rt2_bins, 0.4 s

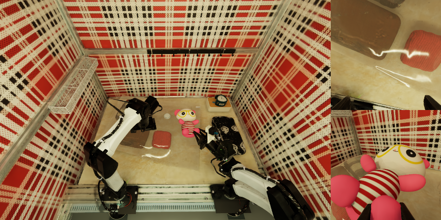R 282 -139 200, 81 59 -1, 59 -81 -9, 30. L 282 174 230, 17 11 -98, 20 -98 -8, 86. Camera -119 54 892, 63 -1 -77, -1 -100 0

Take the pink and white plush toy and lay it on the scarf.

0 133 84 130 130 130 119 255 128 128 128 128 128 128 18
